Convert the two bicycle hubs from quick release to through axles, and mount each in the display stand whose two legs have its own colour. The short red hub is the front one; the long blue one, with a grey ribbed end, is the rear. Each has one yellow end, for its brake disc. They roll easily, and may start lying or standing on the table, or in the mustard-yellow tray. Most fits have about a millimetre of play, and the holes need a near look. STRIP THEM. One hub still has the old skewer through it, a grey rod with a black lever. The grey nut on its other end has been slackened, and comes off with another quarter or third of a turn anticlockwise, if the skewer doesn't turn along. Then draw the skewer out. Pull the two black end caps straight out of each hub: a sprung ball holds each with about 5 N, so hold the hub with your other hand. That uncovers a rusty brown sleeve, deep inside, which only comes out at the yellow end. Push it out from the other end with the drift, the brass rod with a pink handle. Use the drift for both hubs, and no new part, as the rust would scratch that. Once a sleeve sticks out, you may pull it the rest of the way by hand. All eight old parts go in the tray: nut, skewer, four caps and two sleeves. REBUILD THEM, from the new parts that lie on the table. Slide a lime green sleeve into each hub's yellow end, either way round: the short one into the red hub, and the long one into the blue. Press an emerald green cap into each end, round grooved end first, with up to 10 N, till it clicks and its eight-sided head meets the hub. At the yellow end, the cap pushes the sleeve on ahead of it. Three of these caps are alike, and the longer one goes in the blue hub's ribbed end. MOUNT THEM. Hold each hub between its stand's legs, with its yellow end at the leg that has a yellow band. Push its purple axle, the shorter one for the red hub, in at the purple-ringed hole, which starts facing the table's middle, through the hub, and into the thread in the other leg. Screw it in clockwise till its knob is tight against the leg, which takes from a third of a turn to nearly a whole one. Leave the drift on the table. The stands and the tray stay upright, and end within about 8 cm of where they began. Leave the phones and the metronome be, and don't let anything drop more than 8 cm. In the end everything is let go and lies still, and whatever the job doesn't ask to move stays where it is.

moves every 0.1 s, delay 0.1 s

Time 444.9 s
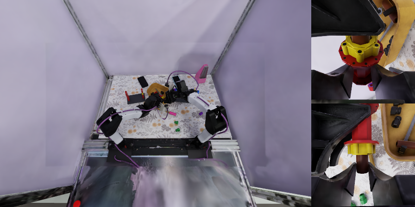C559 R513699372424560524553536577022 L499699386553540575478592467034

R500500501500500500479
R500500501500500500479
R500500501500500500479
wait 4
R506500498
R511500495
R516500490
R522501485
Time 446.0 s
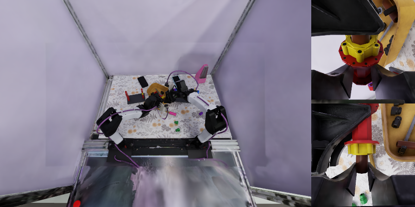C559 R513699372424560523552536577022 L499699386553540575478592467034

R528501480
R531502477 L498501501
R533502477 L495502503
R534503477 L491504505499497501490
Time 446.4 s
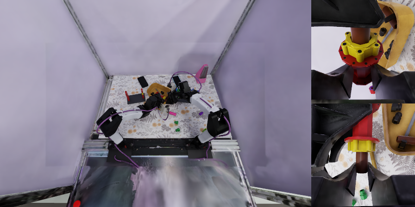C559 R517698369423559524551537578022 L502698384556539573478592468034

R532494485499503495490 L491505504499497502490
R530484493499504493490 L492505503499497502490
R516473513500506489490 L498505500
R507462534501509486490 L503504497
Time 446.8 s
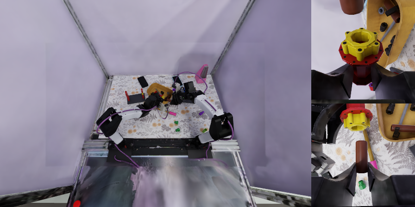C559 R526695368426562526556535575022 L499698386553540575478592467034

R499473544502511485490 L504503497
R497495541498512484490 L504503497
R496512532494512484490 L503503497
R500513519494510487490 L502503498
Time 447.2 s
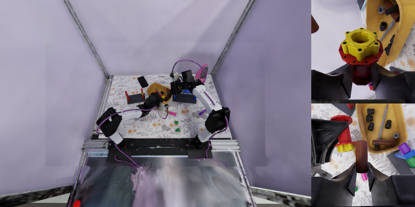C559 R524684384436567537566523572022 L499698386552540575478592467034

R500513522497510489490 L502503499
R498515523499510489490 L502502499
R493517532501511488490 L501502499
R494515525500509491490 L501502499
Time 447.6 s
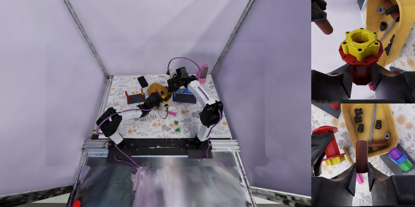C559 R522688393447574541574516565022 L499698386552540575478592467034

R496521522500509491490 L501502499
R497523522501509491490 L501502499
R494526528503510491490 L500502499
R493521523503507493490 L500502499
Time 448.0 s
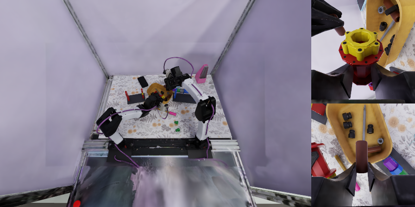C559 R519695401457579544580510560022 L499698386552540575478592467034

R493525521503507494490 L500502499
R495525522505507494490 L500502499
R493528527506508494490
R493522522506506496490 L500502499
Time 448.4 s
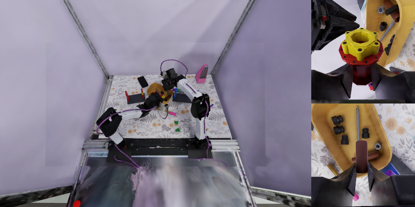C559 R516705406465582546583504556022 L499698386552540575478592467034

R493526520505506496490
R495524517505505497490
R495524516505505497490 L500502500
R497527512504504498490 L500502500
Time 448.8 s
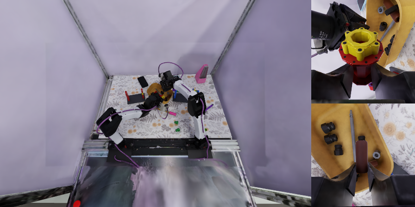C559 R514713412471582550585499552022 L499698386552540575478592467034

R498526507503503498490
R500523503502503499490
R501522500
R502522498
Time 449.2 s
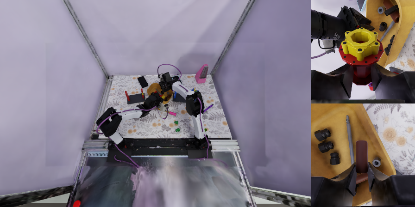C559 R513719415472580553586497551022 L499698386552540575478592467034

R502522497
R503522496
R503522495
R503522494
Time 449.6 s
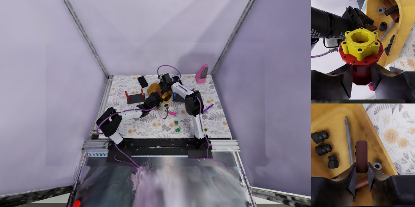C559 R513722416472579554586496550022 L499698386552540575478592467034

R503520494
R503517494
R503514494
R503512494
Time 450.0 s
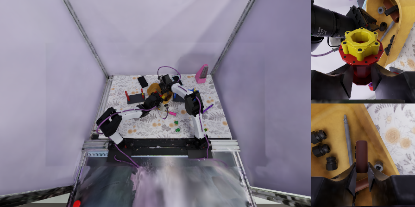C559 R513724416472579554586496550022 L499698386552540575478592467034

R504512494
R503511494498501498514
R502506496499500499512
R501501499500500499511
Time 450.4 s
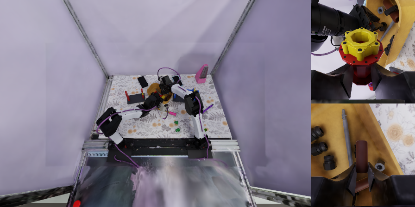C559 R513727414474581553587496550027 L499698386552540575478592467034

hold
hold
hold
hold
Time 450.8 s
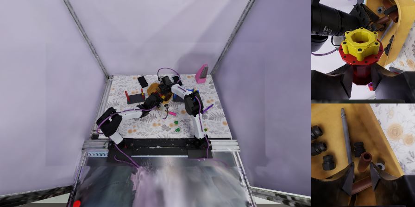C559 R514727414474581553587495549033 L499698386552540575478592467034

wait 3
R500489500
R500479499
R500464500
R499449502
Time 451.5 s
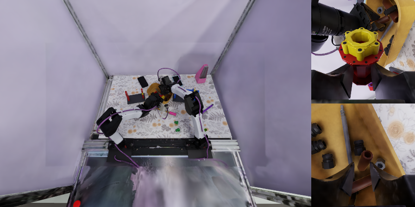C559 R514727413475582552587495549033 L499698386552540575478592467034

R501434500502500501510
R506426494500500500510
R517424480496500498508
R527421469493500496500
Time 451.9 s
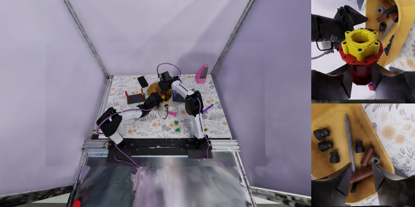C559 R514715414475582551587495549043 L499698386552540575478592467034

R525439471494500497500
R528450466492500496500
R532459465491500495500
R536462462489499494500
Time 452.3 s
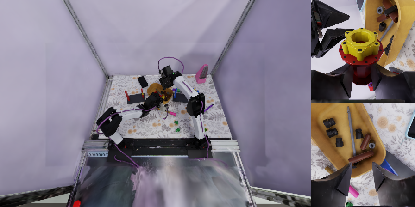C559 R518701407478586546587495550043 L499698386552540575478592467034

R529464471493499496500
R530464468493499497500
R532465465493499497500
R536464460491499496500
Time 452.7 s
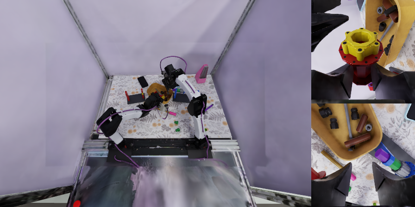C559 R525697400485592536586495550043 L499698386552540575478592467034

R529467468494499497500
R529471466493499497500
R530476463492499497500
R535478457490499496500
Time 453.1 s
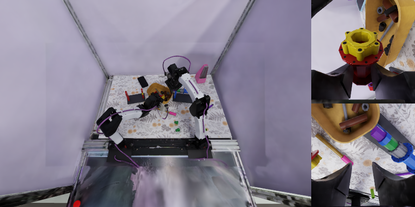C559 R532692392490595528586495550043 L499698386552540575478592467034

R530481464492499497500
R531487462490499496500
R531493460489499495500
R536499454486499494500
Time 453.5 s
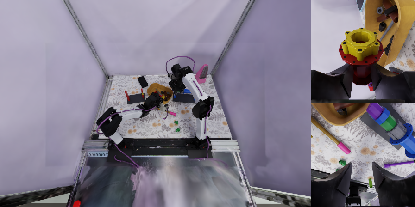C559 R540689383494598521586495551043 L499698386552540575478592467034

R530496463489499496500
R530495464490499496500
R530497463490499496500
R535502455488499494500
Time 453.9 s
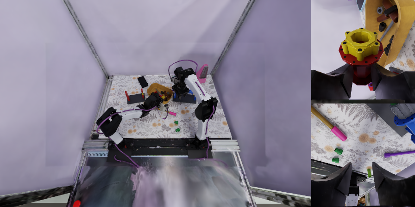C559 R547692375499600510586496552043 L499698386552540575478592467034

R528498464491499496500
R528499465491499496500
R529502466491499495500
R534508459488500494500
